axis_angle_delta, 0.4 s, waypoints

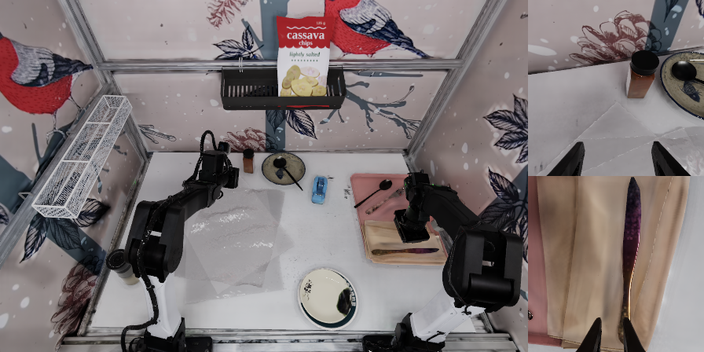R 300 -381 80, 4 -14 -99, -100 -7 -3, 21. L 537 189 127, 80 -16 -58, -20 -98 0, 62. Camera -120 63 887, 64 0 -77, -1 -100 0

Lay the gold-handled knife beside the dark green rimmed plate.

right position: -1.4 -0.1 -2.2; rotation: 0.25 0.72 -0.65 3.0; gripper: 2.2
left position: 0.0 0.0 0.0; gripper: 6.2
